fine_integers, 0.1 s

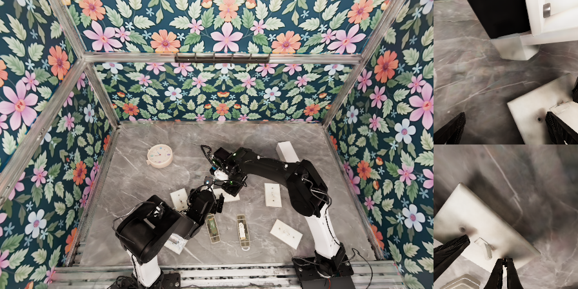R 312 -23 43, -1 0 -100, 75 -66 0, 5. L 317 74 38, 78 -32 -54, -37 -93 1, 91. Camera -108 106 923, 61 -8 -79, -11 -99 2
31237,-2320,4257,28618,12959,-100,498,31731,7369,3762,25577,-4857,13895,9122

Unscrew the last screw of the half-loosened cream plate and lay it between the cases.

31342,-2238,6608,28538,13148,-61,0,31196,7816,2698,25987,-5229,13512,9176
